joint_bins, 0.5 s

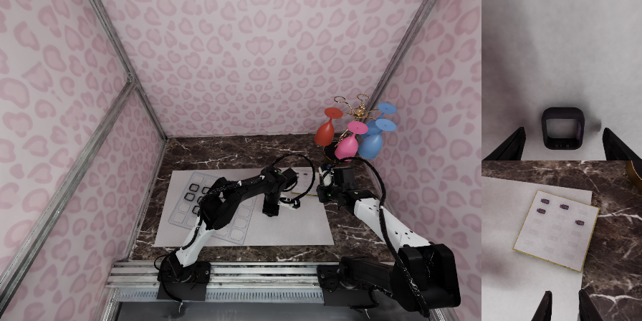R joints 7 70 41 -24 -3 -4, 315 -255 108, 57 12 -81, 21 -98 0, 27. L joints -52 132 105 -63 0 48, 271 -43 21, -1 1 -100, -99 17 1, 75. Camera -117 36 887, 60 6 -79, 4 -100 -5

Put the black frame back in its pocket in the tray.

128 128 128 128 128 128 81 128 128 128 128 128 128 0
